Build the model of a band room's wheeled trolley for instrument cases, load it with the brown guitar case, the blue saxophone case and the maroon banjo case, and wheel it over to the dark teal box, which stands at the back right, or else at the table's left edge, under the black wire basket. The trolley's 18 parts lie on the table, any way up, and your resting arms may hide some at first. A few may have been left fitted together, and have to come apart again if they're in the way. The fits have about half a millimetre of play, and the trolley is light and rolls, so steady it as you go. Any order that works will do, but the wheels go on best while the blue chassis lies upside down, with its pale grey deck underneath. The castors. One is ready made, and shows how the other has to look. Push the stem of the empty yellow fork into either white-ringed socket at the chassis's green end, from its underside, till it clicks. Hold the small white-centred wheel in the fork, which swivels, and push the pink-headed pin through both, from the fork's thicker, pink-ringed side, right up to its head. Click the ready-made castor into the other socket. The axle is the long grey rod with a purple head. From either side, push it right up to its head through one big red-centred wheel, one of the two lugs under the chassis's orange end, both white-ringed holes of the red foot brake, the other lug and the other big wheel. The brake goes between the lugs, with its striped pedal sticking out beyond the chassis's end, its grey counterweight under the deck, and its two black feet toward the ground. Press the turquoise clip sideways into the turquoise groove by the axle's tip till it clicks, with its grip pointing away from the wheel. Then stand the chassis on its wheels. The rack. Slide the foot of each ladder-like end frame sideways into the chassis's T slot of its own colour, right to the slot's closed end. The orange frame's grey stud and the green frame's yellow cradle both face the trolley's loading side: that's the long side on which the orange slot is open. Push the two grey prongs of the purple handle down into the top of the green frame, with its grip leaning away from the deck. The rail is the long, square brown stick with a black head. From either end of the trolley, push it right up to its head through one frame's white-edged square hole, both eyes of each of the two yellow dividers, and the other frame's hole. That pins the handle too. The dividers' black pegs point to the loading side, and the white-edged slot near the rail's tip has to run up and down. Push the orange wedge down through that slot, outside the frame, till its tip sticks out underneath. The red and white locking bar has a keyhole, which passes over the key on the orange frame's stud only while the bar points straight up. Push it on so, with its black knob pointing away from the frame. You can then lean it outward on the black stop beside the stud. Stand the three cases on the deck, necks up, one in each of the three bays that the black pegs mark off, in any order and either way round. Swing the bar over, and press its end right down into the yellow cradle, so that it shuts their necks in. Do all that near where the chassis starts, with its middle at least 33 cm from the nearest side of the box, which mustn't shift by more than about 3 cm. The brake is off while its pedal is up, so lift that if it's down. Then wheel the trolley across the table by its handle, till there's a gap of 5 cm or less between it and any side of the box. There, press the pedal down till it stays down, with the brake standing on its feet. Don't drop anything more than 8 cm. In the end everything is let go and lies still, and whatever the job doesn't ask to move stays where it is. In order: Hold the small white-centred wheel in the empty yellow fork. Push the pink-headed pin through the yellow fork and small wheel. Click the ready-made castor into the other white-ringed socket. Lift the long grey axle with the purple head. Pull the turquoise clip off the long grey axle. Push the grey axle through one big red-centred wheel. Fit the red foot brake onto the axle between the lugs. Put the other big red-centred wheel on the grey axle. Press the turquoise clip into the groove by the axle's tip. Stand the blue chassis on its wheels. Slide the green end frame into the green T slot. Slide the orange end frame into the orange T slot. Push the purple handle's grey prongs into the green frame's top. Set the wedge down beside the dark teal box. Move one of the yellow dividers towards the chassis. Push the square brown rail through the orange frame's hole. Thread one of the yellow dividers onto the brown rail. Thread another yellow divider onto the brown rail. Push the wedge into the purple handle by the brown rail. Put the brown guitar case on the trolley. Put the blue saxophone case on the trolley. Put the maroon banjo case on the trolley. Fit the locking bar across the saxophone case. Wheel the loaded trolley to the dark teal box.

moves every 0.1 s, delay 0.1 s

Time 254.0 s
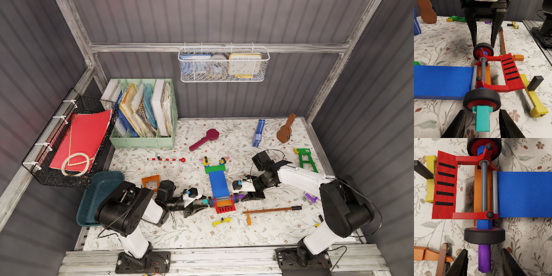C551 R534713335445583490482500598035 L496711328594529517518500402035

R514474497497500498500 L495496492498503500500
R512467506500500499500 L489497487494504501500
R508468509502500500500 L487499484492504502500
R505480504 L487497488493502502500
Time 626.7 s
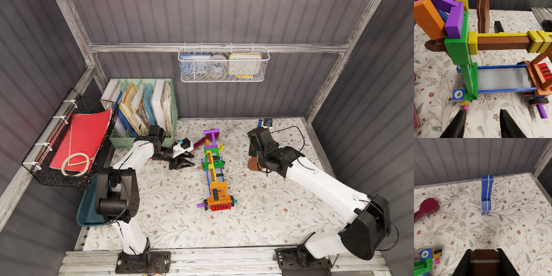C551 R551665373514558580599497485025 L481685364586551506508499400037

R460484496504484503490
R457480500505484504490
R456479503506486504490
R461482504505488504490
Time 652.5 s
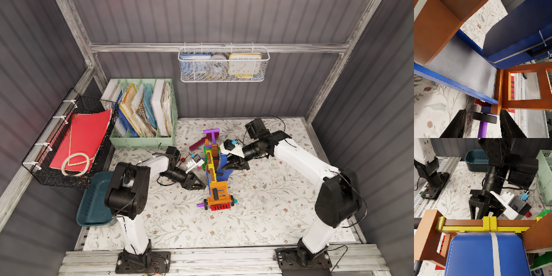C551 R510672350416552485484502599029 L493705344586548481526428436037

R490512509503502497490
R492515508502502497490
R493517508501502497490
R494519508501502497490
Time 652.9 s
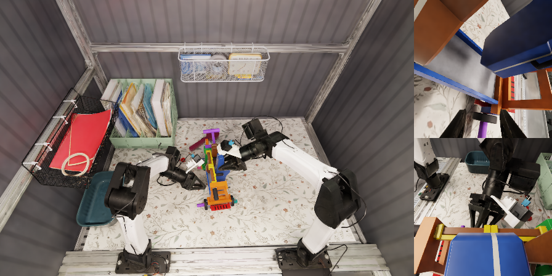C551 R507671349416551485483501599029 L493705344586548481526428436037

R496519509500502496490
R498518509500502496490
R498517510501503496490
R499516510501503496490
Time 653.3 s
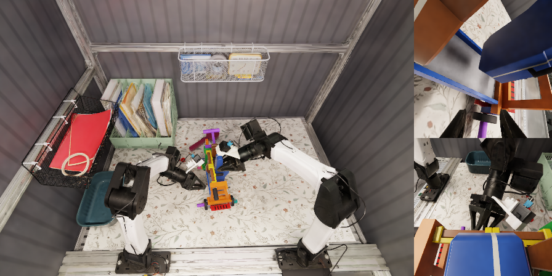C551 R506672349416552485483501599029 L493705344586548481526428436037

R499515510501502497490
R499515509501502497490
R499514508501502497490
R500510506
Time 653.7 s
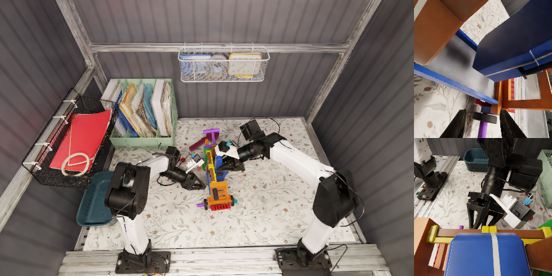C551 R506675351417553486484501599029 L493705344586548481526428436037

R500504504
hold
hold
hold
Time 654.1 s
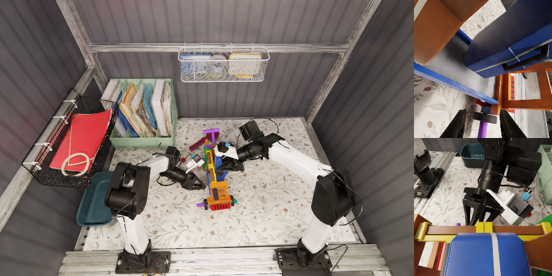C551 R506676352417555487485501599029 L493705344586548481526428436037

hold
R499501500500498502490
R498502501501497504490
R498505501501497504490
R499505500500497503490
R500504498500497503490
R500504497500498503490
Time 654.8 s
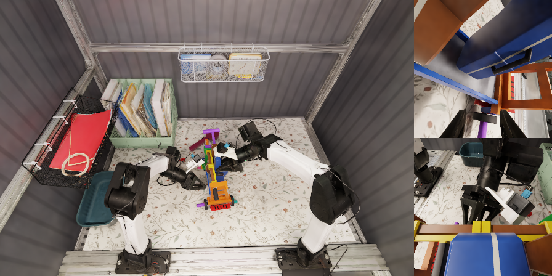C551 R506679352417555487485501599029 L493705344586548481526428436037

R500504496500498503490
R500501496499498503490
R501501497
R502500497
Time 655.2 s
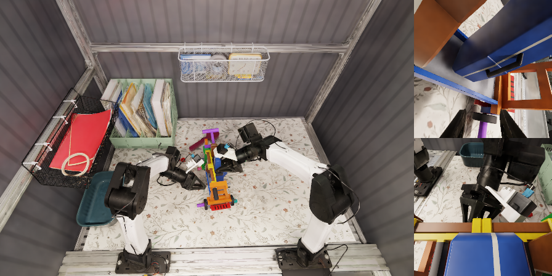C551 R505680352417554487484500599029 L493705344586548481526428436037

R502500497
R502501497
R502501497
R501500496
R501500497
R501500497
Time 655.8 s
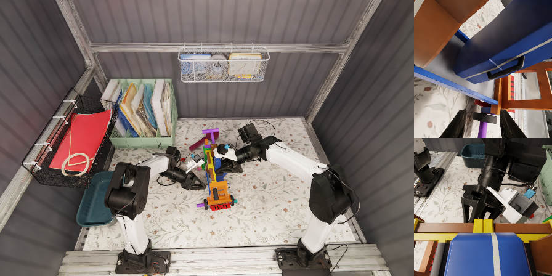C551 R505680352416553486483500599029 L493705344586548481526428436037

R501500498
hold
hold
hold
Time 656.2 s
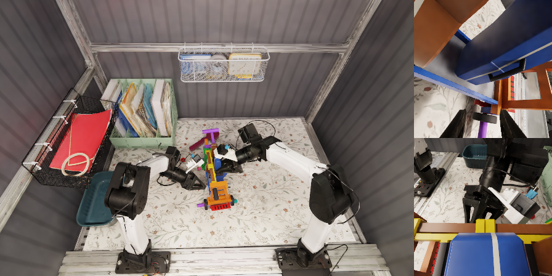C551 R505680351416552485482501598029 L493705344586548481526428436037

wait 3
R500500500500500499514
R500501500500500499509
R500500501500500500508
R499499502
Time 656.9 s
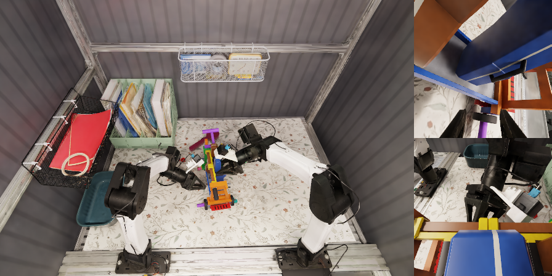C551 R505680351416552484482502598038 L493705344586548481526428436037

R499499502
R499499503
R499499503
R501498502
R504498501
R508495501501499500509
R511493500501499500509
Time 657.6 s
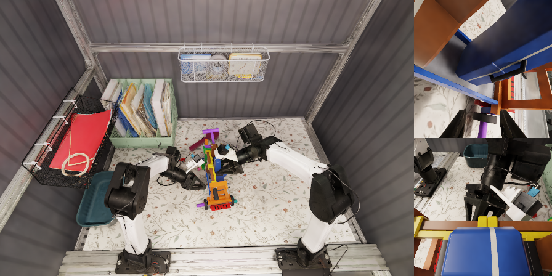C551 R506680351416553484483502598041 L493705344586548481526428436037

R514490499500499500505
R515486499
R518481498500498501500
R520479496
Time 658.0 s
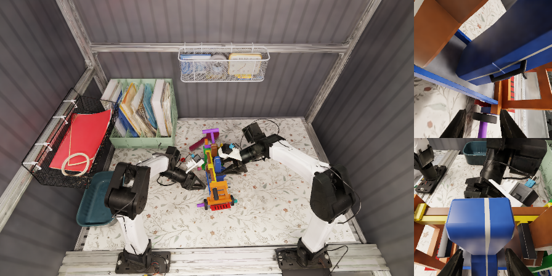C551 R511680352417553484483503599046 L493705344586548481526428436037

R517480494500497501500
R520477498501498501500
R523471504503500502500
R518475504503500502500
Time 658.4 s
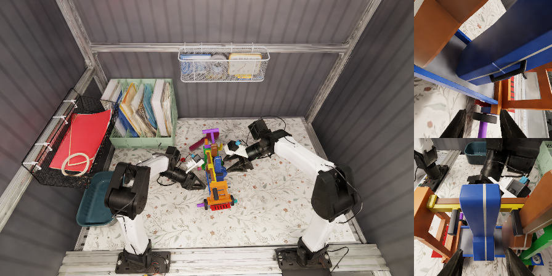C551 R517676354417553484483502599046 L493705344586548481526428436037

R510482499
R502489492
R499490491
R499490493
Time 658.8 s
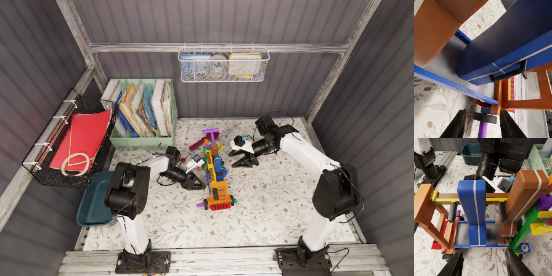C551 R521674356416553486485501599046 L493705344586548481526428436037

R498490493
R498490494
R498491496
R499492498
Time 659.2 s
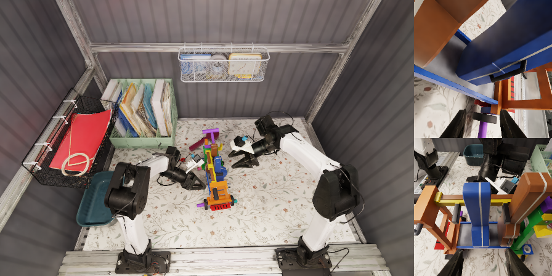C551 R520673355416553485483502599046 L493705344586548481526428436037

R500495500
hold
hold
hold
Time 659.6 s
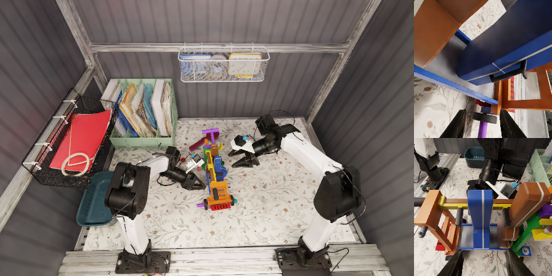C551 R520671355416552485483500599046 L493705344586548481526428436037

R502497508498503499500 L493498493498500503540
R505493515496506498500 L485495486497500506540
R507487528496509498500 L479491480497499508533
R509488537494511498500 L475484477499499509513
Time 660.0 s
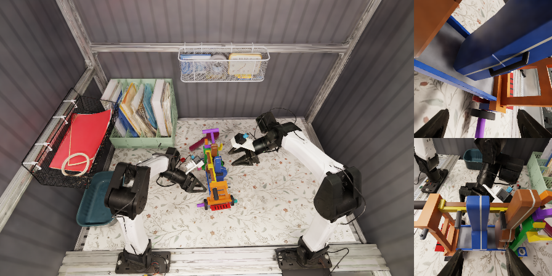C551 R520665357415551488485497599046 L491705340584550478529426439082

R511495540492512497500 L475479480501499508507
R513499541491513497500 L474479478501499509500
R514499539491513497500 L473482475499499510500
R514498539492513497500 L473485472498499510500
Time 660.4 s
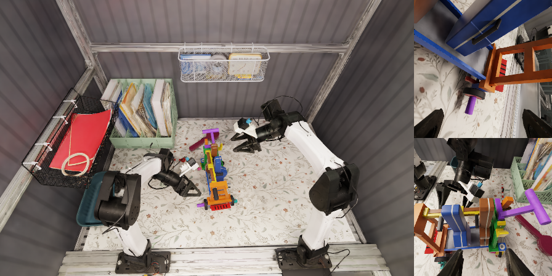C551 R523658369414550496495498600046 L484699334580556480535429439088

R516497541494513498500 L475487476498499512500
R518498542496513498500 L478489480498498514500
R519498544497513498500 L479491482497498515500
R515505533496510498500 L484493487498498512500
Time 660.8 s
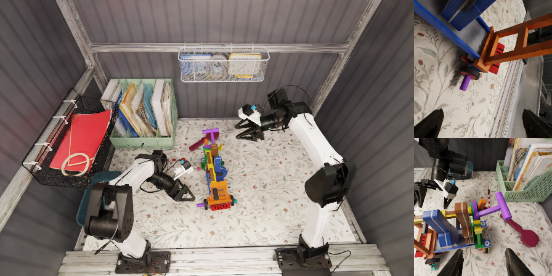C551 R527650380413548506505496600046 L478696328574565480543433440088

R510513521495507497500 L485495496497496516500
R506520511493505496500 L486496504498494520500
R504520510494504496500 L488493513500492524500
R504520511495504496500 L491490519502492526500
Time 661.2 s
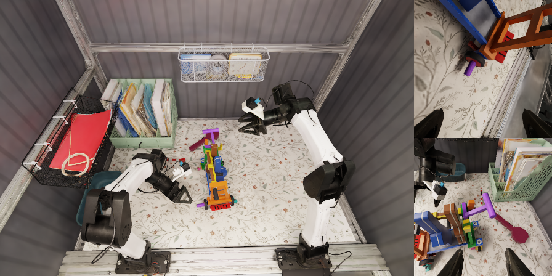C551 R529649382413548509508496600046 L475696328563575479555438443088

R504520512495504496500 L492487523504490526500
R503517511496504497500 L491487524505488525500
R502511507498502498500 L491487524505486524500
R502503503 L491487525506484523500
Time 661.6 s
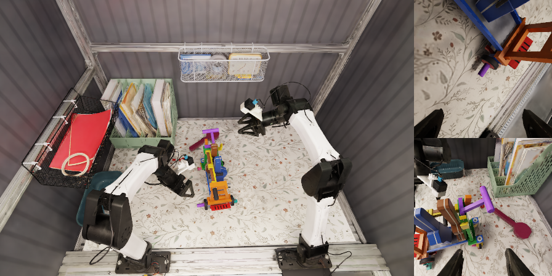C551 R529654385414551508510501599046 L475693334545588486570455444088

R502499502 L492485526507483521500
R501499502 L493484527508483520500
L493483527510482518500
L494481527511482517500
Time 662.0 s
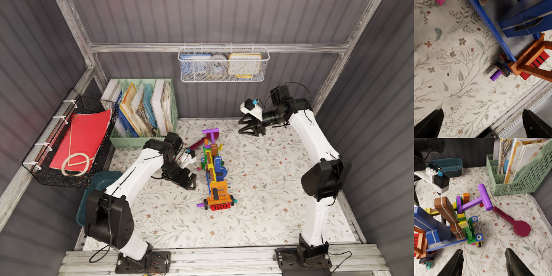C551 R530654385415551509511501599046 L475689340530595497582473450088

L495478527513481515500
L496475529514481514500
L497473529515480512500
L497472528516480511500
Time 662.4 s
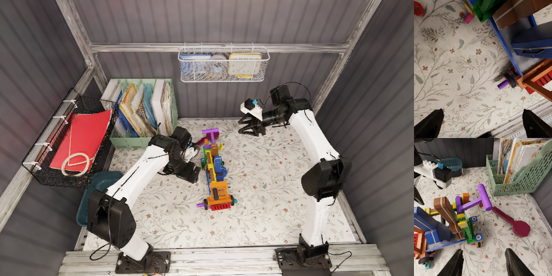C551 R530654385415551509511500599046 L476683346517598510590488459088

L498471527517480509500
L499469526517480508500
L499468525517480506500
L500467524518481505500
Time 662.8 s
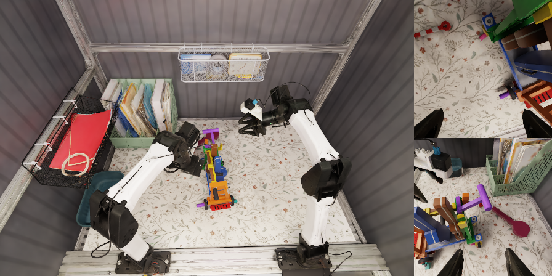C551 R530654385415551509511500599046 L478676351508597524596500471088

L499468522518481504500
L499468521517482503500
L498468520518482501500
L498467520518482501500
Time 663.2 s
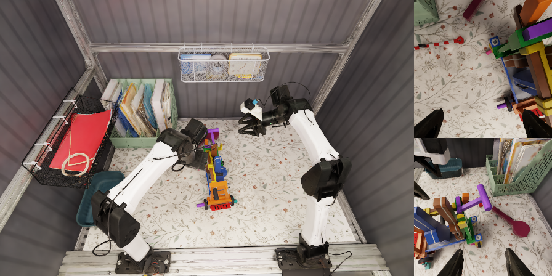C551 R530654385415551509511500599046 L480669355501593537598506483088

L499464519519481500500
L500460520521481498500
L500459518521481497500
L499460517520481497500
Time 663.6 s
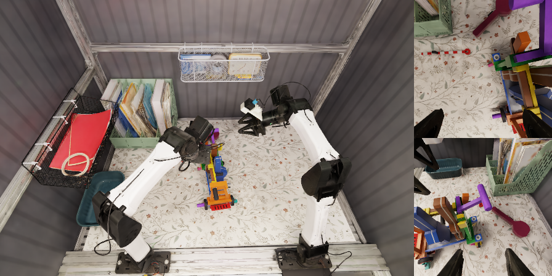C551 R530654385415551509511500599046 L482661357496587548600507496088

L502461517520483496500
L504463517519485496500
L507472520516487496500
L510476525514489496500
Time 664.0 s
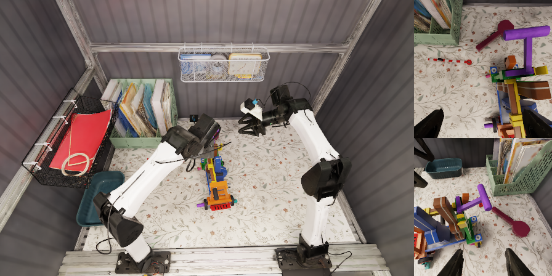C551 R530654385415551509511500599046 L485654360494581558600504505088

L513484530512491497500
L516489533510493497500
L517492533510494497500
L517493533510494497500
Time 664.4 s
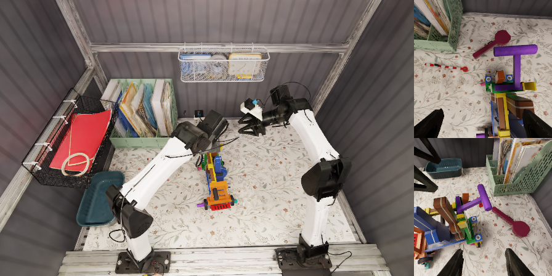C551 R530654385415551509511500599046 L491655367492579560600503509088

L515493532510494497500
L515492532510494497500
L509489525509494497500
L507489523509494497500
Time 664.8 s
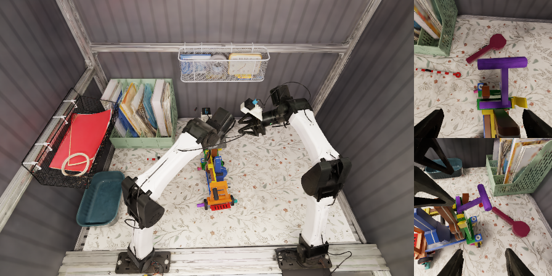C551 R530654385415551509511500599046 L497659374491579561599503510088

L506489521509494497500
L506489522509495497500
L504489519509495497500
L502490518509495497500
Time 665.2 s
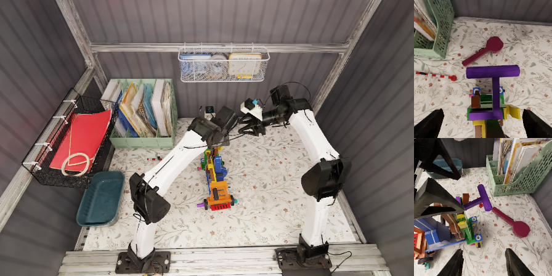C551 R530653385414551509511500599046 L500660377491578561599503510088

L502488517509495497500
L502490518508495498500
L503492519508495498500
L503492519508495498500
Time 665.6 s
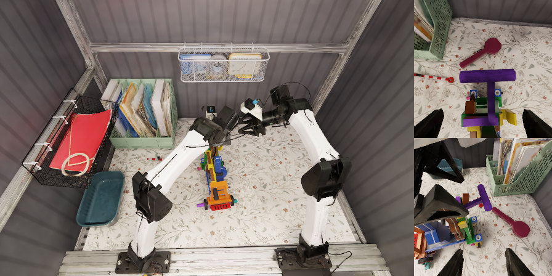C551 R530653385414551509511500599046 L501661379492578562599502510088

L502490517508495498500
L501486516508495498500
L499485514508495498500
L497485512508495498500
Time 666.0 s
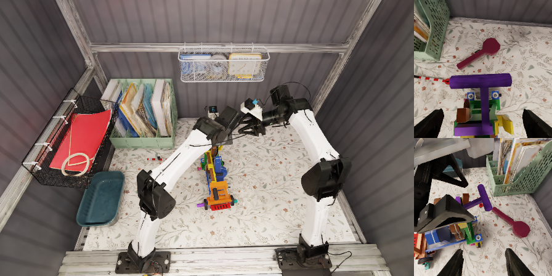C551 R530653385414551509511500599046 L503663380492578562599502510088

L495487510507495499500
L495487510507495499500
L496487509507495499500
L497488508507496498500
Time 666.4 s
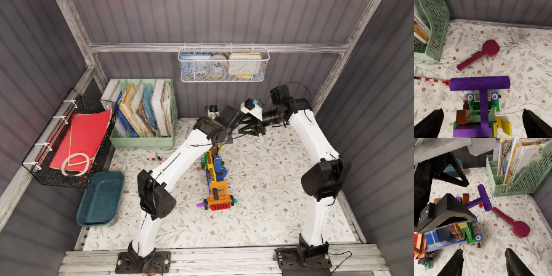C551 R530653385414551509511500599046 L502661381491577564599502512088

L498491507505497498500
L499494505503498498500
L499497502
L499497501
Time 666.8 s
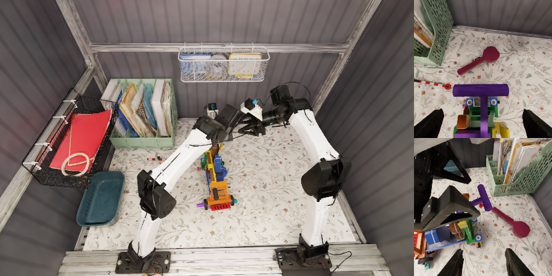C551 R530653385414551509511500599046 L502660383490574566599500514088

L499498500
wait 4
L501502506501500500500
L502504512502501499500
L501509516
L501515517
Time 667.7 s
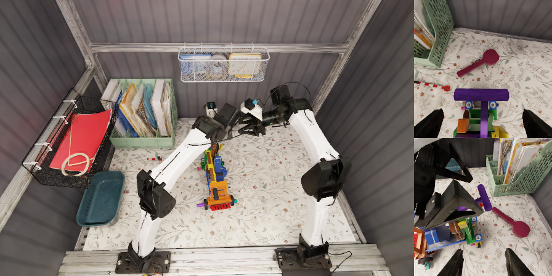C551 R530653385414551509511500599046 L502658385491572569599497516088

L501520514
L503522509497502503500
L505523506496503503500
L505523504496503503500
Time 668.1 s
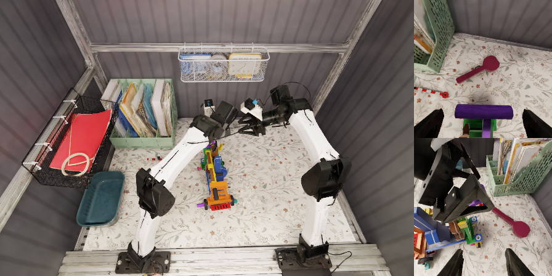C551 R530653385414551509511500599046 L500659389490571570598496517088

L503522504496503503500
L501523504496502503500
L501523504495502503500
L502522503495502503500
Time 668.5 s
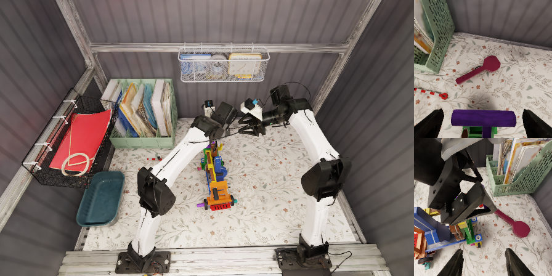C551 R530653385414551509511500599046 L500662391489571570598497518088

L503520502495503503500
L504517500496503502500
L504514499496503502500
L504514499496503502500
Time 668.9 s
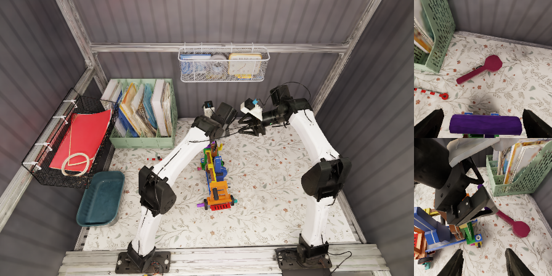C551 R530653385414551509511500599046 L500663391489572569598498518088

L504514499496503502500
L503514499497503502500
L502511499497502501500
L501507499
hold
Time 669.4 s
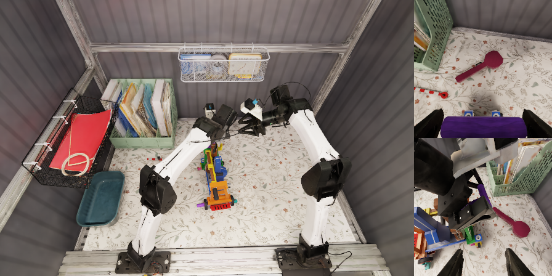C551 R530653385414551509511500599046 L501667391489574567599500516088

hold
L499498500
L499498500
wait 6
L500498500501500500460
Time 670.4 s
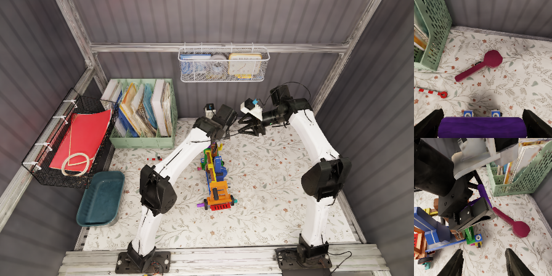C551 R530653385414551509511500599046 L501667391490574566599500515088

L500498500501500500460
L500499500501500500460
L499499499500500500460
L499499499500500500460
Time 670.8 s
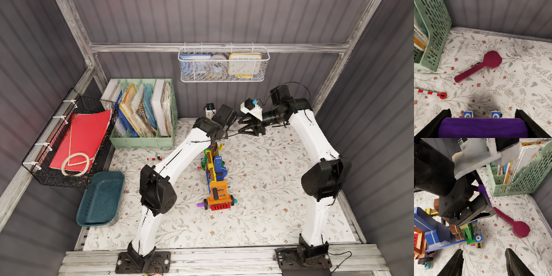C551 R530653385414551509511500599046 L501667391490573567599500515071

L499499498
L499499498
L499499498
hold
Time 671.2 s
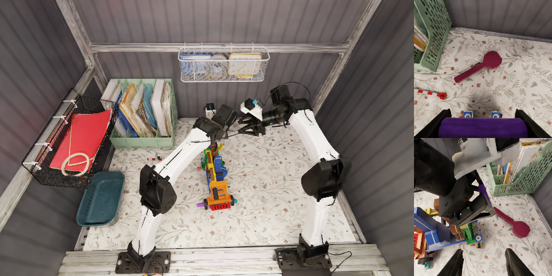C551 R530653385414551509511500599046 L501667391490573567599500515071

hold
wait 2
R513500503500503500500 L501500500500501501490
R523500506500506500500 L503499501500502501490
R530500508500507500500 L504499501500503500490
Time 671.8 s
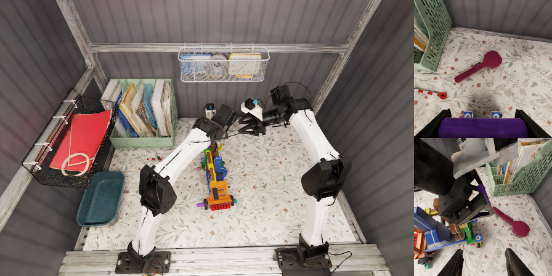C551 R532654386415551511513501599046 L501667391490573567599500515071

R523498504500505500500 L505499501
R511493498502502500500 L508500503500504500490
R502492494 L512500505500506500490
R498492493 L515499507500508500490
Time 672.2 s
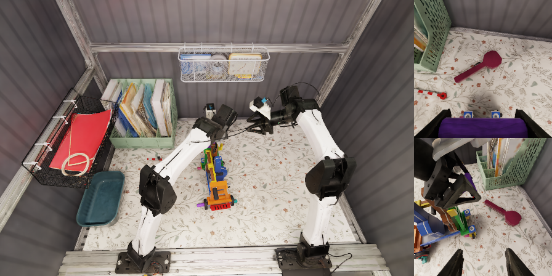C551 R539656390416552515519502598046 L501667391490574567599500514071

R498492493 L518499508500509500490
R498492493 L516499509500508500490
R498492493 L516499508501507501490
R498493493 L515499508501507501490
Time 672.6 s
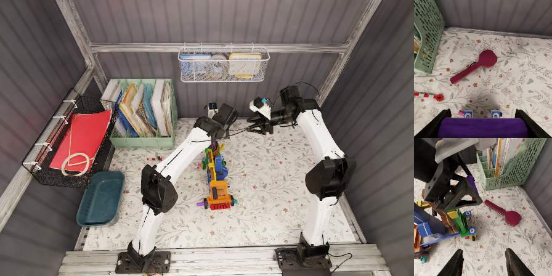C551 R539655389416552515519501598046 L504667392494574566600500509071

R499495495 L515499508501507501490
R499499498 L515499509501506500490
L515498509502506500490
R500503501 L514498508502506500490
